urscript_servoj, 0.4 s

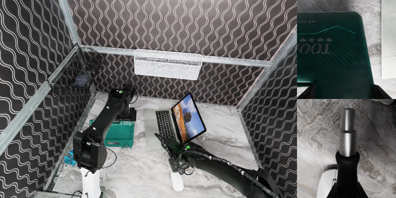R joints 51 98 70 -57 11 25, 227 -78 78, 19 -5 -98, 42 -90 13, 22. L joints -12 112 112 -79 -3 -18, 403 229 178, 18 3 -98, 10 -99 -1, 74. Camera -60 76 876, 67 5 -74, 11 -99 3
servoj([0.8934, 1.7023, 1.2160, -0.9995, 0.1902, 0.4295]) # right
rq_move(194) # right
servoj([-0.2164, 1.9620, 1.9535, -1.3837, -0.0581, -0.3060]) # left
rq_move(53) # left

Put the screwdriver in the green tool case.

servoj([0.9850, 1.8407, 1.4010, -0.9162, 0.3337, 0.1850]) # right
rq_move(221) # right
servoj([-0.2154, 1.9709, 1.9460, -1.3568, -0.0545, -0.3059]) # left
rq_move(61) # left
